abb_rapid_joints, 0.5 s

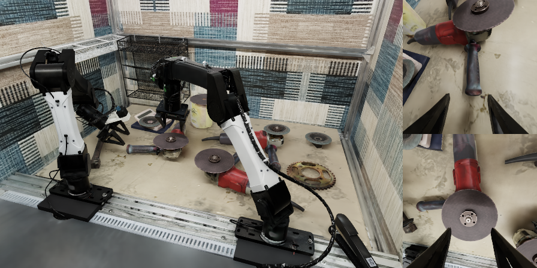R joints 57 132 131 -76 6 50, 292 97 143, 20 12 -97, 10 -99 -10, 66. L joints 26 91 48 -49 46 108, 268 301 76, 28 -65 -70, -96 -23 -17, 63. Camera -531 -268 600, 84 26 -48, 29 -96 -1
T_ROB_R: MoveAbsJ [56.9,131.8,131.3,-76.5,6.5,50.3], vmax, fine, tool0;
T_ROB_R: g_MoveTo 65.9;
T_ROB_L: MoveAbsJ [26.2,91.2,48.4,-49.2,45.7,107.7], vmax, fine, tool0;
T_ROB_L: g_MoveTo 63.3;

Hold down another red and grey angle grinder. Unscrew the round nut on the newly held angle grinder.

T_ROB_R: MoveAbsJ [57.3,132.4,131.5,-75.9,5.6,50.0], vmax, fine, tool0;
T_ROB_R: g_MoveTo 66.3;
T_ROB_L: g_MoveTo 62.9;
